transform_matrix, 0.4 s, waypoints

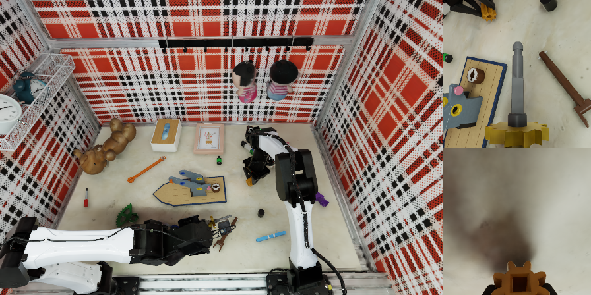R 393 -192 30, -14 15 -98, -81 -59 3, 30. L 144 -19 174, 60 -41 -69, -80 -31 -52, 14. Camera -133 -64 879, 64 0 -77, -1 -100 -1
right matrix: 0.572 -0.808 -0.143 0.393 -0.794 -0.589 0.152 -0.192 -0.207 0.026 -0.978 0.030; gripper: 0.030
left matrix: -0.001 -0.799 0.602 0.144 -0.859 -0.308 -0.409 -0.019 0.512 -0.517 -0.686 0.174; gripper: 0.014

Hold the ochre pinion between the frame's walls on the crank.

right matrix: 0.819 -0.547 -0.173 0.374 -0.480 -0.819 0.315 -0.138 -0.314 -0.175 -0.933 0.081; gripper: 0.000
left matrix: 0.528 -0.607 0.594 0.161 -0.521 -0.784 -0.337 0.039 0.670 -0.131 -0.730 0.148; gripper: 0.000
